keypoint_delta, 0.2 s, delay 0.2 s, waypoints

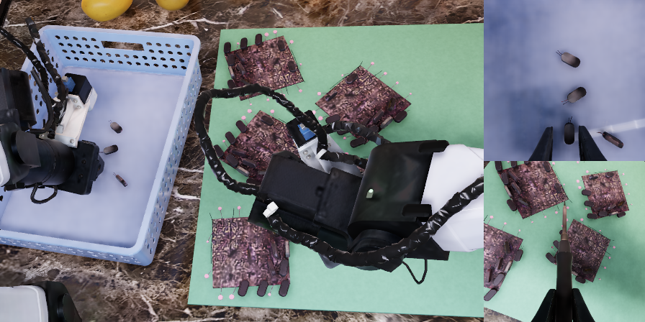R 44 629 284, -2 85 53, 89 -22 39, 15. L -307 708 405, 12 89 44, 96 1 -28, 26. Camera 736, -11 87 49, 99 12 0

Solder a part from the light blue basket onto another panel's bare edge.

R500500501512497504486504493 L500508496506502491497503494
